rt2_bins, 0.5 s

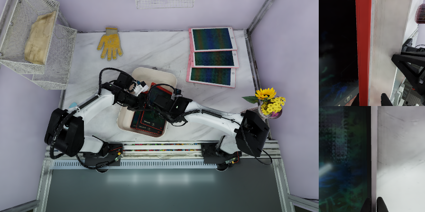R 176 -39 82, 23 9 -97, -24 -96 -14, 5. L 197 67 100, -21 -74 -63, -12 -62 77, 20. Camera -45 4 911, 30 1 -95, -1 -100 -1

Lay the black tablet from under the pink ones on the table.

0 128 128 128 128 128 128 254 128 127 128 129 127 128 255
